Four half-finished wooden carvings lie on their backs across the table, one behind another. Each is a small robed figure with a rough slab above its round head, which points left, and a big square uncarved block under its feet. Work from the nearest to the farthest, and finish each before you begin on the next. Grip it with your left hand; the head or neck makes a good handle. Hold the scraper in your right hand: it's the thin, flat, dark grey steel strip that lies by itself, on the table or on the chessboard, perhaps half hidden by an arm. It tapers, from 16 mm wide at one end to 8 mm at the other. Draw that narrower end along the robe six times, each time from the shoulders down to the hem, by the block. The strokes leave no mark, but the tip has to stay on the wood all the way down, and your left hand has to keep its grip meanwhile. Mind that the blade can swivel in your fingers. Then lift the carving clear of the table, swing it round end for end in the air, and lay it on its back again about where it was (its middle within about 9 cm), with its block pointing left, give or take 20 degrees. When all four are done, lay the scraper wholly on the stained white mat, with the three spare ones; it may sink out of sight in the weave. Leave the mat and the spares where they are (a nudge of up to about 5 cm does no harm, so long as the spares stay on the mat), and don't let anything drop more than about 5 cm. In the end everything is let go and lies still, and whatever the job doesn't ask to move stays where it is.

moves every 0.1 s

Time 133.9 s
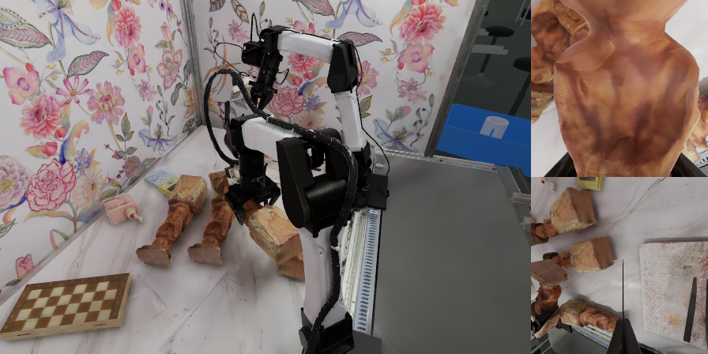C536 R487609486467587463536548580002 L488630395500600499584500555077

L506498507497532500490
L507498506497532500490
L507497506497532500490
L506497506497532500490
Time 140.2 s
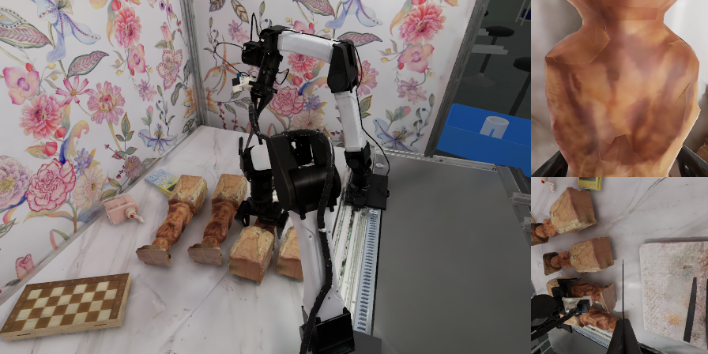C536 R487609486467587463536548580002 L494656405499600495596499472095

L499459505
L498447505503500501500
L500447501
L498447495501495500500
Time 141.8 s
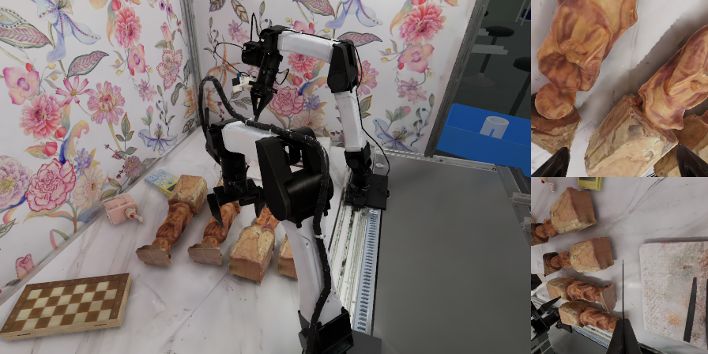C536 R487609486467587463536548580002 L478635396503600493592500540095

R493502475498495501500 L482481488503471503500
R490503463497493501500 L484482489503474503500
R487500453497491503500 L485483490503476503500
R487498454496492504500 L486483492503479503500
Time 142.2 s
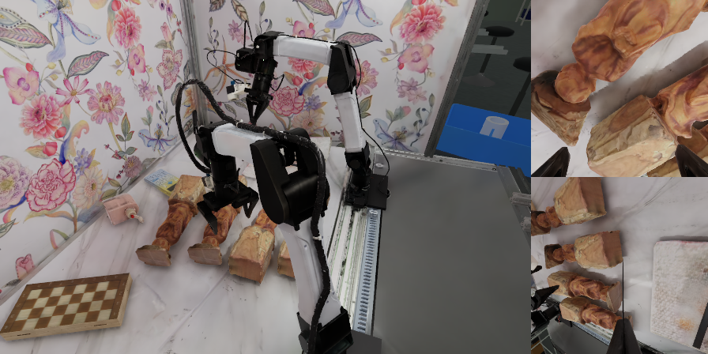C536 R484612476471586458530549582002 L473635392504600493578501562095

R488496455496493505500 L486484492503480503500
R488495456496494505500 L486485492503481503500
R487495454496493505500 L486486493503481503500
R491494466497495504500 L489486495503486503500
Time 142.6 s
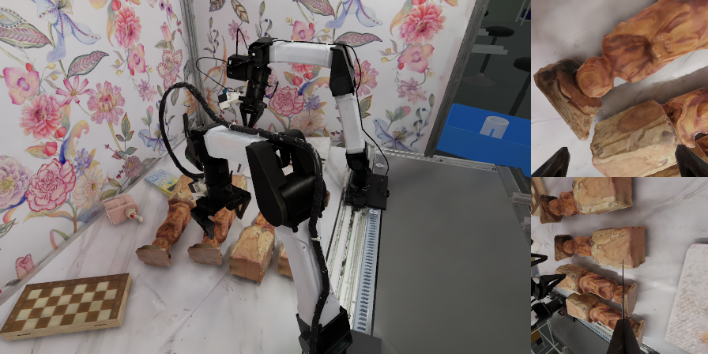C536 R481613462474584453521553582002 L469635389504600493565502576095

R490495466497495504500 L489487495503486503500
R490497464496495504500 L488489495503485503500
R488498457496493503500 L486490494503483503500
R491499464496494503500 L488490495503487503500
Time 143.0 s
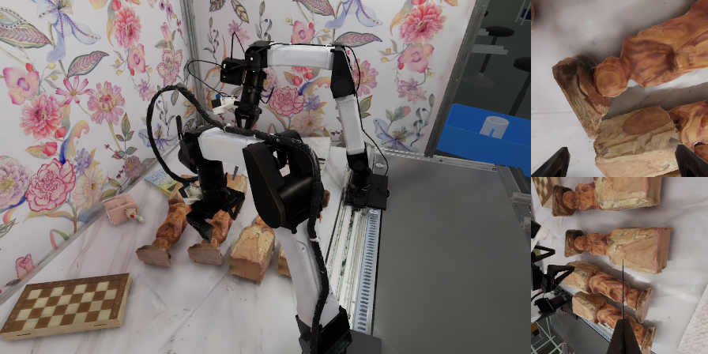C536 R478612451475582449514555582002 L466635387505600494554502584095

R490500465496495502500 L488491496503487503500
R487502464496495502500 L488492495503486503500
R484504458496493502500 L486493494503483503500
R487503465496494502500 L488493495502487503500
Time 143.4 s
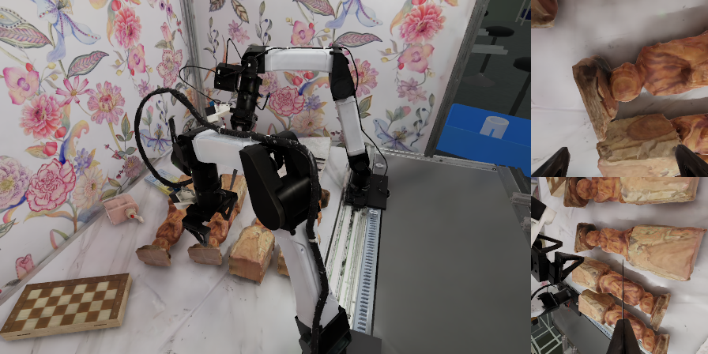C536 R476613440478581445508557582002 L463635385505600496542502591095

R486501467496495502500 L489494495502487503500
R486499470496496503500 L490495495502487502500
R485498469496495503500 L489496494501487502500
R486500468496495503500 L490496494501488502500
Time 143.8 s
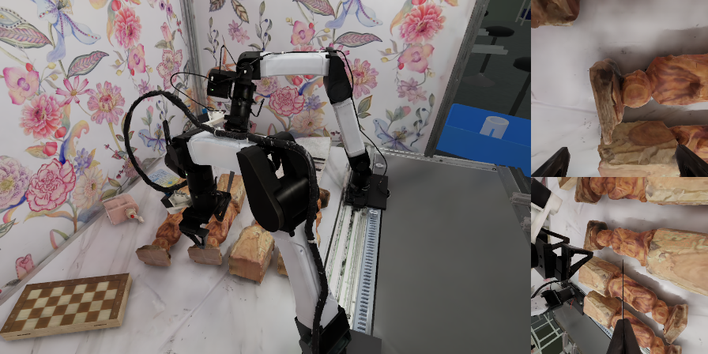C536 R473614431481579442503559580002 L461635383504600497530502595095

R489499476497496502500 L492496496501491502500
R491499481497497502500 L493497497501493502500
R491498484497498502500 L494497497501493502500
R492498483498498502500 L494497497500494502500
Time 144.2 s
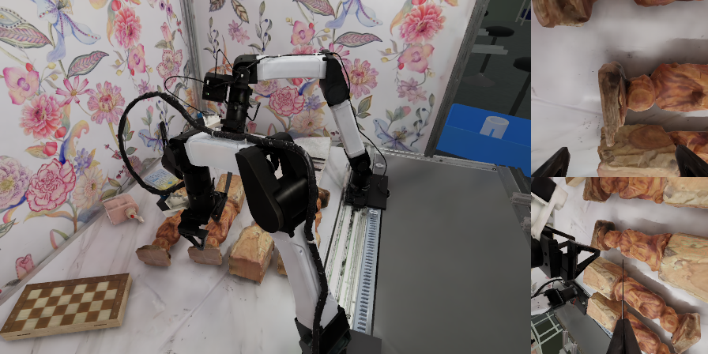C536 R472614427482578440500561580002 L460635383504600498524501597095

R493499483498497502500 L494497496500494501500
R493499484498497502500 L495498496500495501500
R493499485498498502500 L494498496500495501500
R493499486498498502500 L494498497500496501500
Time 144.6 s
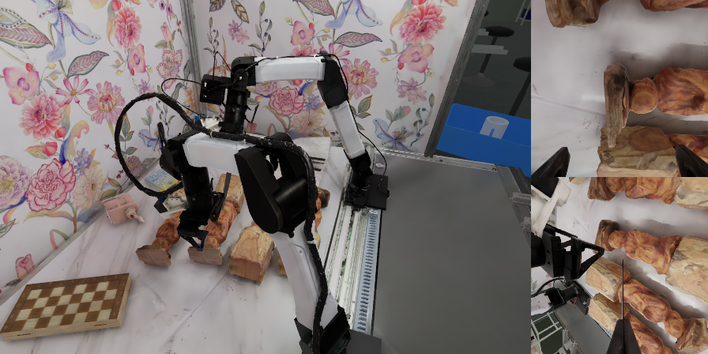C536 R471614423483578440498561579002 L459635382504600498519501598095

R493499486498498502500 L495498497500496501500
R494499489498498502500 L496498498
R495499492 L496498498
R496498493 L496498499
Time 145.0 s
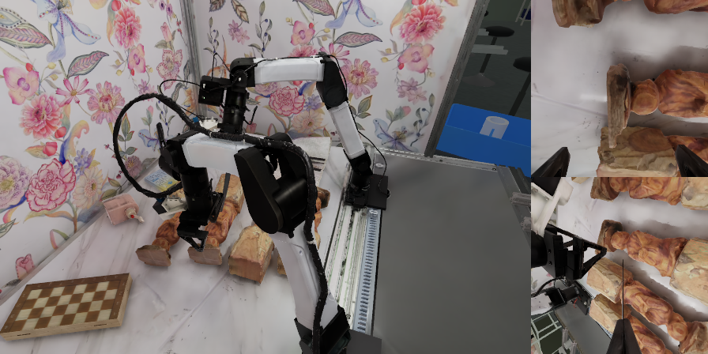C536 R471614422483578439497561579002 L459635382504600498517501599095

R496498493 L496498499
R496498494 L497498499
R496499495 L497498499
R497499496 L498498500
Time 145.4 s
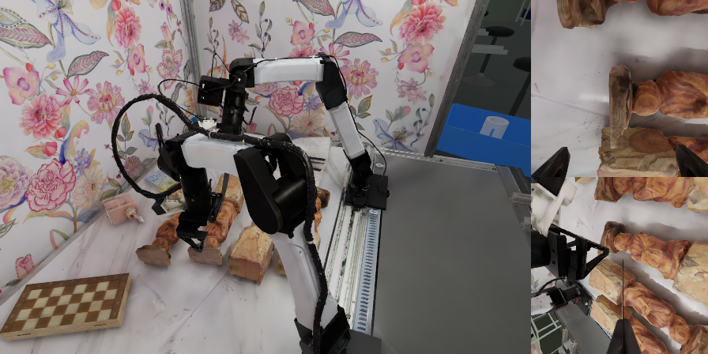C536 R470614421483577438496562578002 L458635381504600498516501599095

R498500498 L498498500
L498498501
L498499500
hold
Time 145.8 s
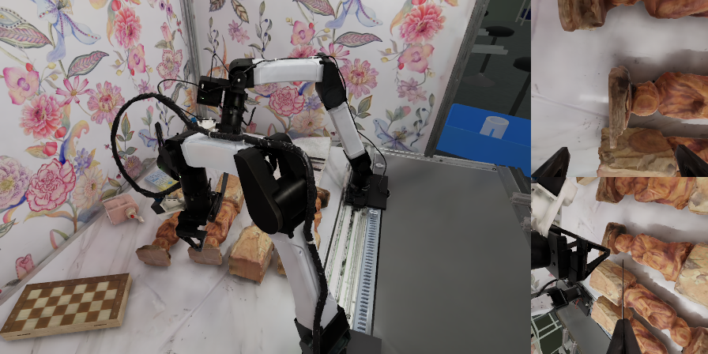C536 R469614420483576438495562578002 L458634381504600498516501599095

hold
hold
R496506496500500499500 L498508499500501500460
R492513492500500498500 L497516498500502500460
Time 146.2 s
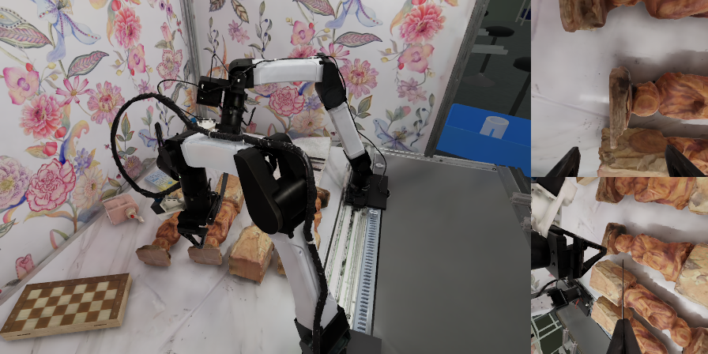C536 R469614420483576438496562578002 L458635381503600499516501599066

R489517490500499497500 L497523498500502500476
R489518490500499497500 L499527497
R491514492 L499525499
R495507496 L499517499
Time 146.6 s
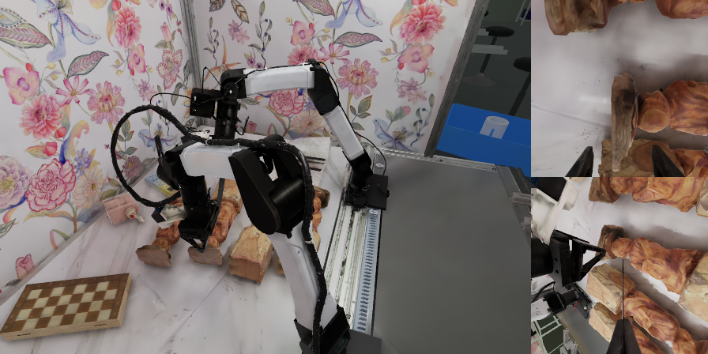C536 R466620417486577438497563578002 L457641381504600498516501599053

R496504496500500499500 L499513500
R495505497 L500511499
R495507496 L502512498
R497509496 L503512497
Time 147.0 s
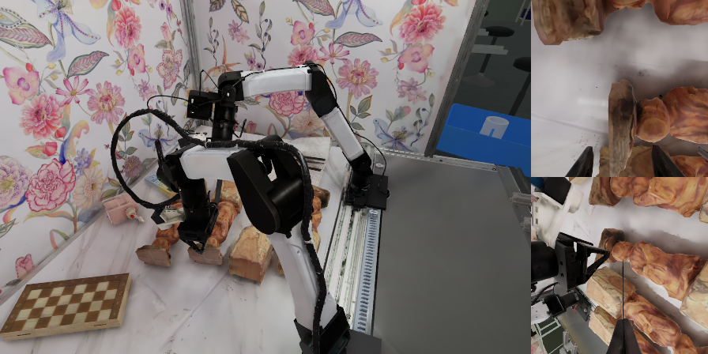C536 R464622415486577438497563578002 L456643381503600499516500599053

R497508496500500498500 L503513497498502499500
R496507496 L503512497498502499500
R497504498 L503510497
R499502499 L504508497
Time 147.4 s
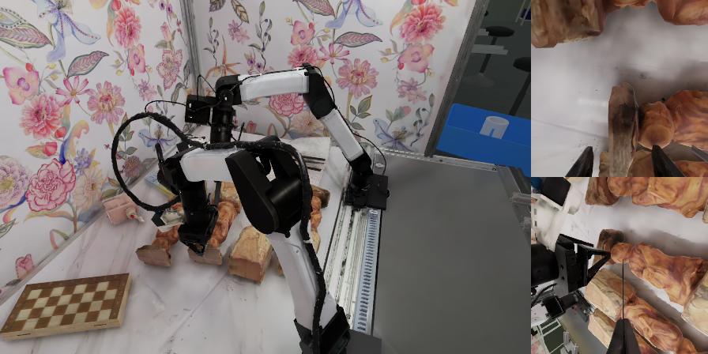C536 R463624414487577438498563578002 L456644381503600499516501599053

L504507497
L504506497
L504506497
L504505498
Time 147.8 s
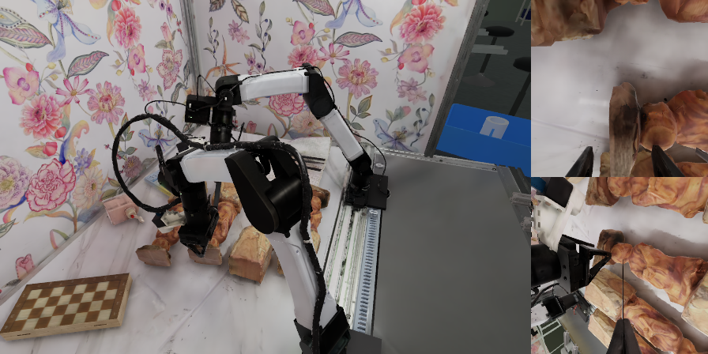C536 R463624414487577438498563578002 L456645381503600498516501599053

L503503499
L502502500
hold
hold
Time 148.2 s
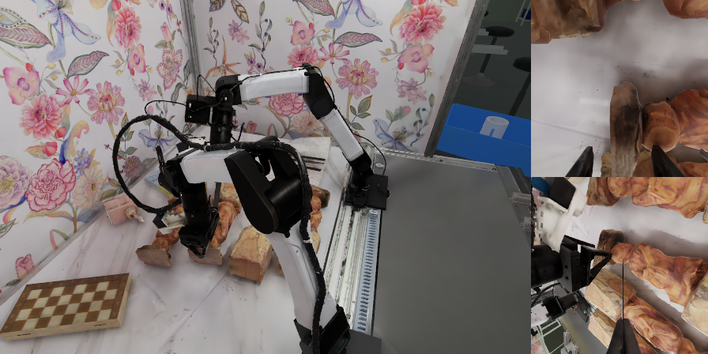C536 R463624414487577438498563578002 L457646380503600498517502599052

hold
hold
L501501499500500500460
L501501499500500500460
L501501496499500499467
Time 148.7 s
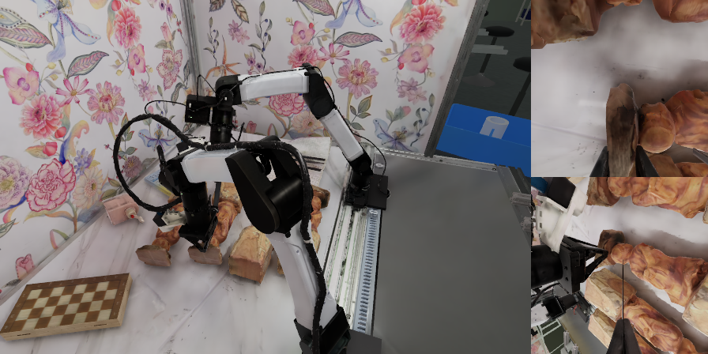C536 R463624414487577438498563578002 L456645381502600499518500598024

L502502496499500499477
L502502497499500499477
L502502497499500499477
L502502497
R501499500 L502502497
R500508503501500497500 L502502497
R499516506501501495500 L502502497
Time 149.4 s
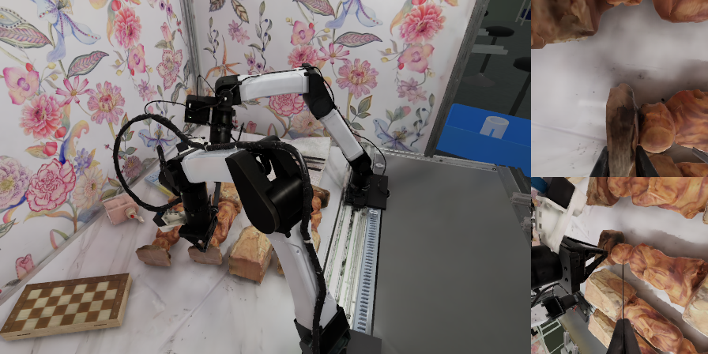C536 R463624414488577438498563578002 L456645381502600499518500598024

R501517515501503494500 L502502497
R505514524501505493500 L502502497
R511506534501508494500 L502502497
R514503545502510494500 L502502497
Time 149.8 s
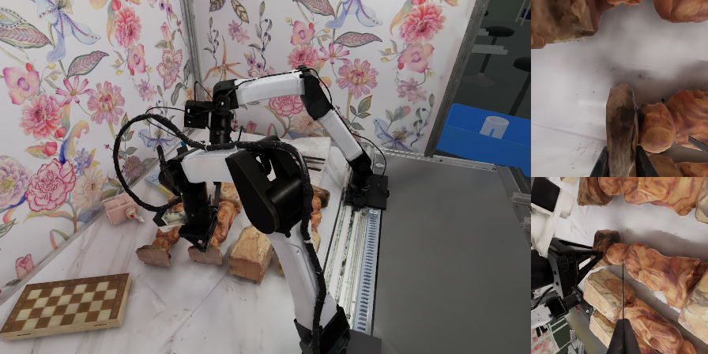C536 R463627417489575435503566575001 L456645381502600499518500598024

R517501553504512494500 L502502497
R519501557507513494500 L502502497
R521501555507513494500 L502502497
R522502553507512494500 L502502497
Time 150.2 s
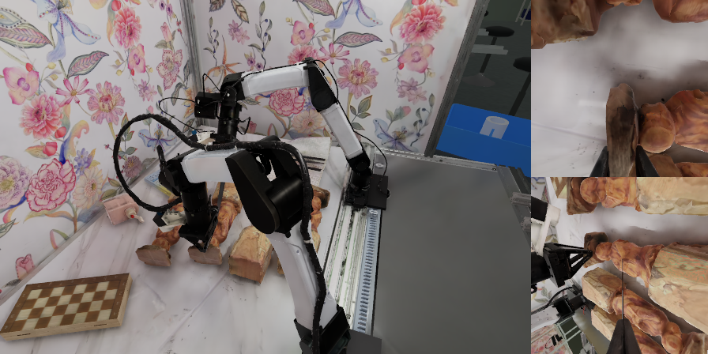C536 R465626431484574435515567572001 L456645381502600499518500598024

R521501546508511495500 L502502497
R520498539507509496500 L502502497
R519484522507505502500 L502502497
R519469507507501507500 L502502497
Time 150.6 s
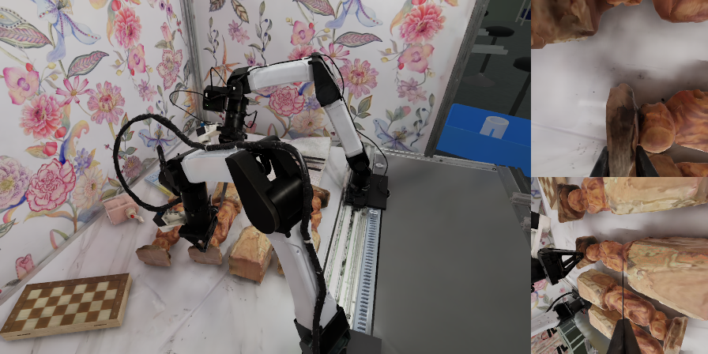C536 R468625439480576438521565573001 L456645381502600499518500598024

R517471505507500506500 L502502497
R508479491505496506500 L502502497
R500491477504493503500 L502502497
R496497471504491502500 L502502497
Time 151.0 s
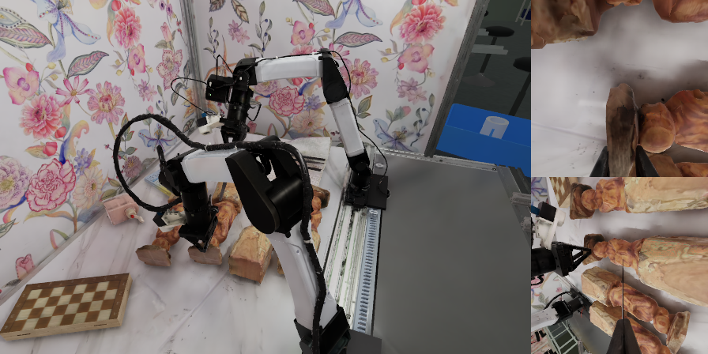C536 R469618435478576439513564575001 L456645381502600499518500598024

R492502466503490502500 L502502497
R491509468503491501500 L502502497
R490512470503492500500 L502502497
R489514469503491500500 L502502497
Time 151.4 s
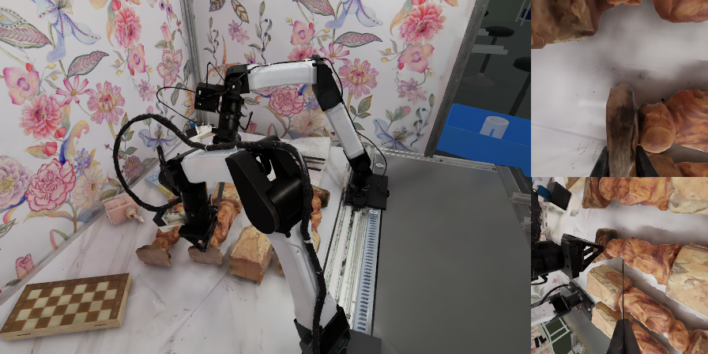C536 R466619422484576437503564577001 L456645381502600499518500598024

R488515468503492500500 L502502497
R491514475503493500500 L502502497
R495519491503497497500 L502502497
R498522506503501495500 L502502497
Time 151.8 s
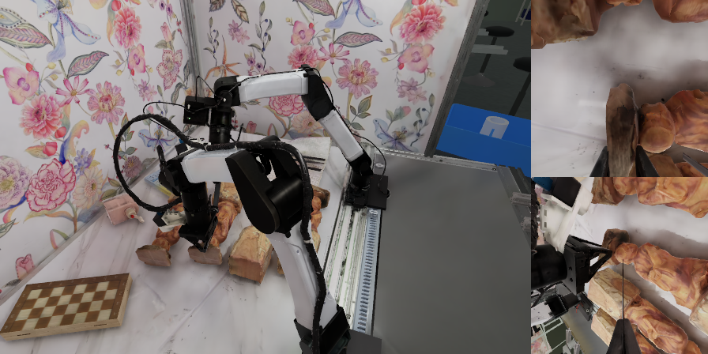C536 R463624412489576436497564577002 L456645381502600499518500598024

R501519520503504494500 L502502497
R504514529503506494500 L502502497
R509510540503509494500 L502502497
R513505546503510494500 L502502497
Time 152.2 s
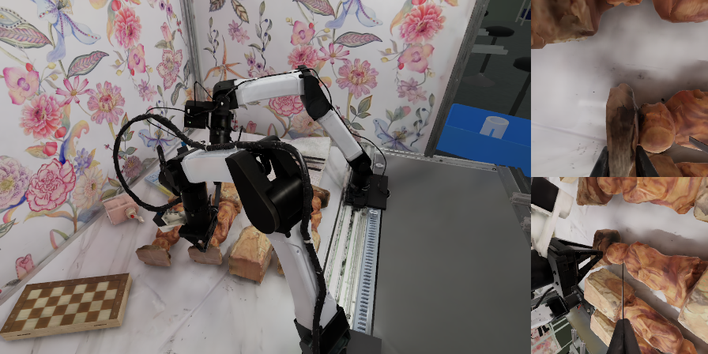C536 R463627417490575434504566575001 L456645381502600499518500598024

R517501552505512495500 L502502497
R519501557507513495500 L502502497
R520501556507513495500 L502502497
R520502554508512495500 L502502497
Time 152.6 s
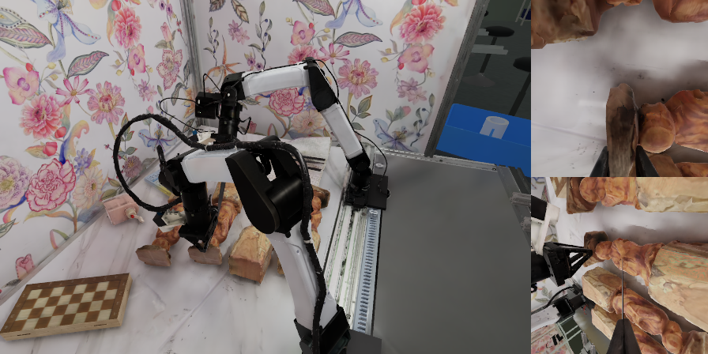C536 R466626433484574435517567572001 L456645381502600499518500598024

R519501546508510496500 L502502497
R519498539507509497500 L502502497
R519484522507504502500 L502502497
R519469508507501507500 L502502497
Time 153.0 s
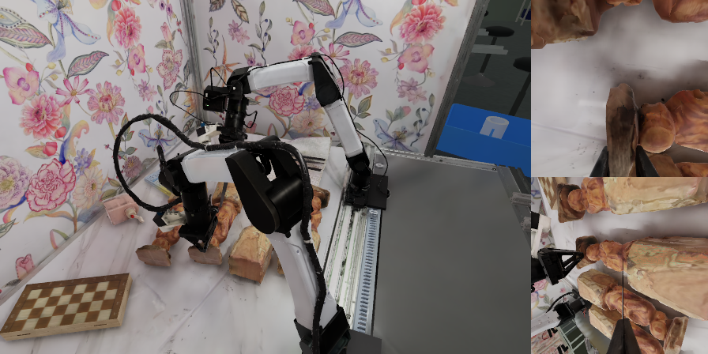C536 R468625439480576438521565573001 L456645381502600499518500598024

R516471505507500506500 L502502497
R509479490505496505500 L502502497
R501491477504493503500 L502502497
R497498471504491502500 L502502497
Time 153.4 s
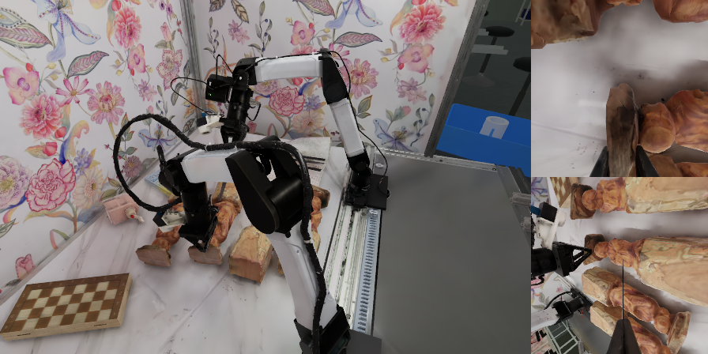C536 R469617435477576439513564575001 L456645381502600499518500598024

R493503467503490502500 L502502497
R491509468503491501500 L502502497
R490511470503491501500 L502502497
R489514468503491500500 L502502497
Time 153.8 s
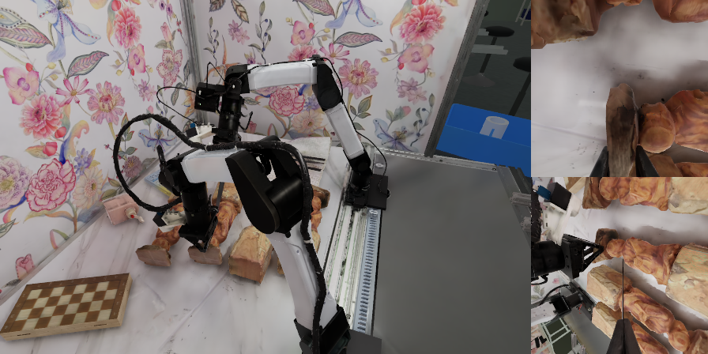C536 R466619422483576437503564577002 L456645381502600499518500598024

R488515468503491500500 L502502497
R491514475503493500500 L502502497
R495519491503497497500 L502502497
R498522506503500495500 L502502497
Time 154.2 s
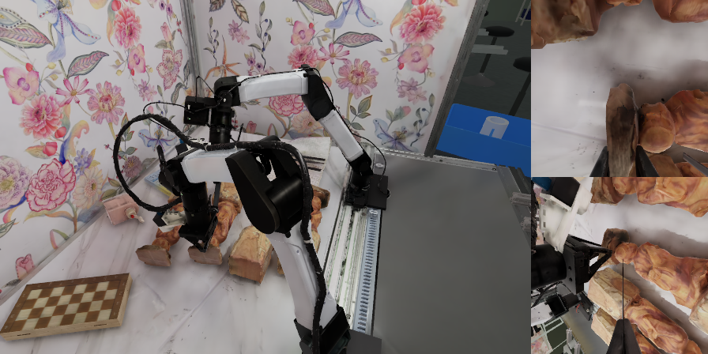C536 R463624412489576436498564577002 L456645381502600499518500598024

R501518520503504495500 L502502497
R503513528503506495500 L502502497
R508507540503508495500 L502502497
R512501547504510496500 L502502497
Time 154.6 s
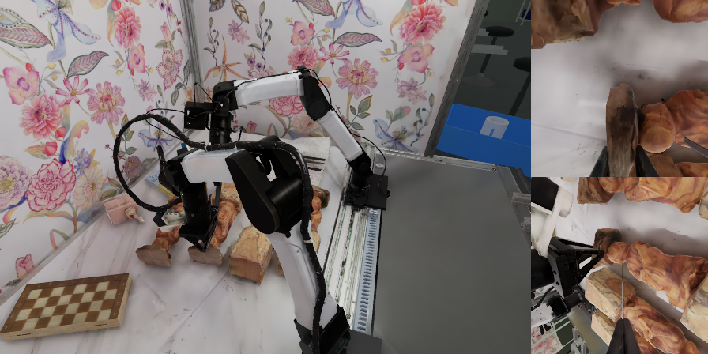C536 R463627417491574434504567574001 L456645381502600499518500598024

R516500555506512496500 L502502497
R518500558507513495500 L502502497
R519501556508513495500 L502502497
R520502554508512495500 L502502497
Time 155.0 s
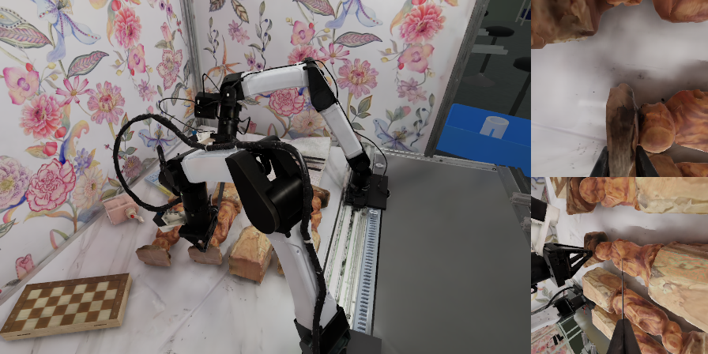C536 R465626431485574434516567572001 L456645381502600499518500598024

R521501546508510496500 L502502497
R520498539508509497500 L502502497
R519484522507504502500 L502502497
R518469507507501507500 L502502497
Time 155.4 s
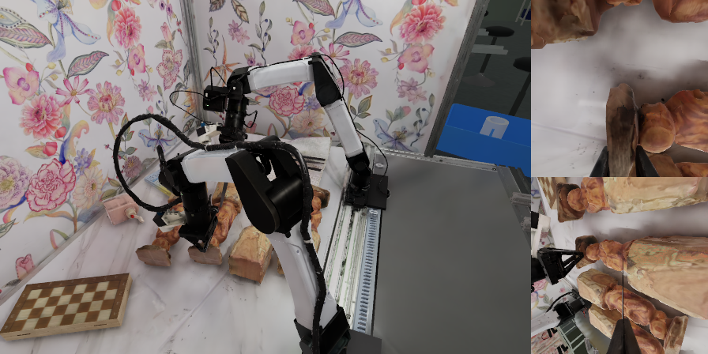C536 R468624439480576438521565573001 L456645381502600499518500598024

R516471506507500507500 L502502497
R508479491505496506500 L502502497
R501492477504493503500 L502502497
R497499471503491502500 L502502497
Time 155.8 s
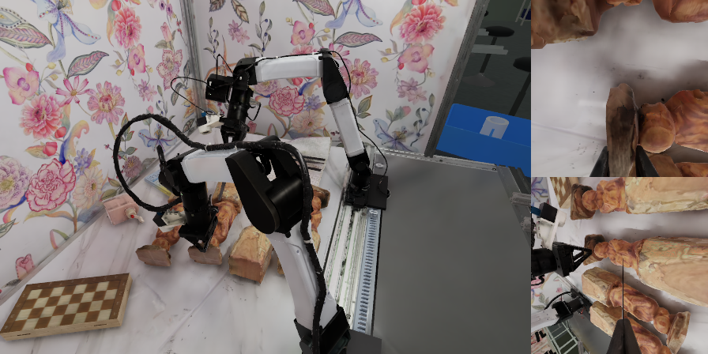C536 R469617435477576439514564575001 L456645381502600499518500598024

R493504466503490502500 L502502497
R491508470503491501500 L502502497
R491509473503492501500 L502502497
R493507481503494500500 L502502497
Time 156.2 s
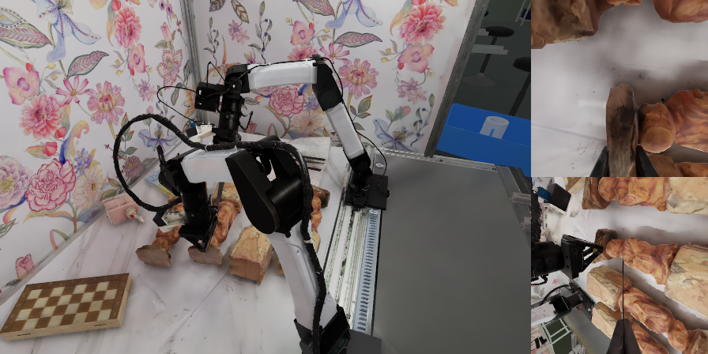C536 R466619423483576437504564577001 L456645381502600499518500598024

R495507486503496500500 L502502497
R496507490503497500500 L502502497
R497508491503497500500 L502502497
R497508492503497500500 L502502497
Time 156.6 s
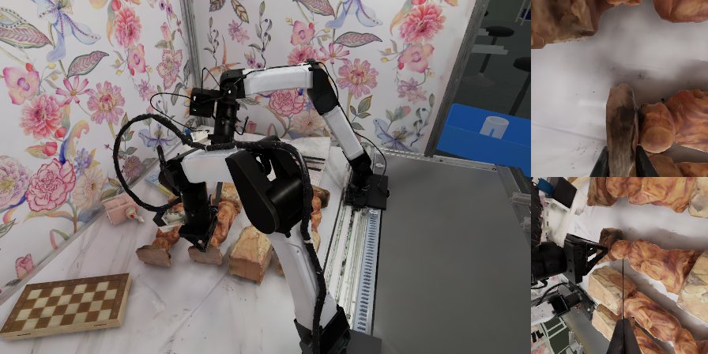C536 R465621418486576437501564577002 L456645381502600499518500598024

R497507495503498500500 L502502497
R497506496502498500500 L502502497
R498506497 L502502497
R498506496502498500500 L501502497
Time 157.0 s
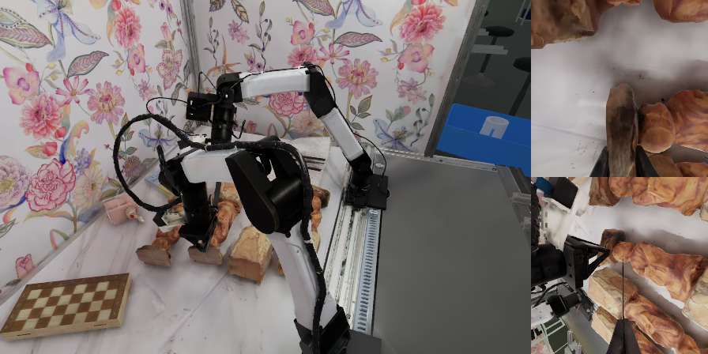C536 R464622415487576436499564577002 L456645381502600499518500598024

R498506495502498500500 L502502497
R498504497 L502502497
R500503500 L502502497
R501501503 L502502497
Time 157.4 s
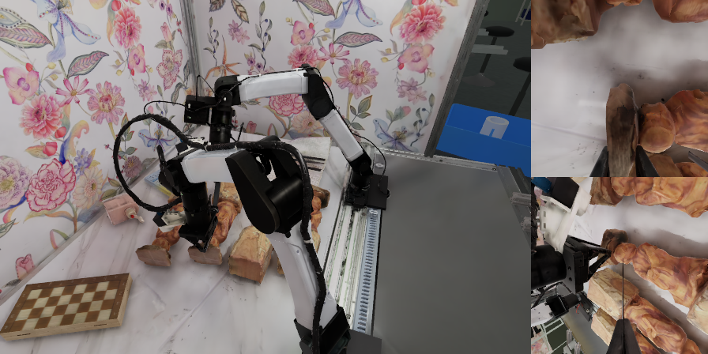C536 R463623413488576436498564577002 L456645381502600499518500598024

R501501504 L502502497
R501501504 L502502497
R501501504 L502502497
R501501503 L502502497
R501501503 L502502497
R500500503 L502502497
R500500502 L502502497
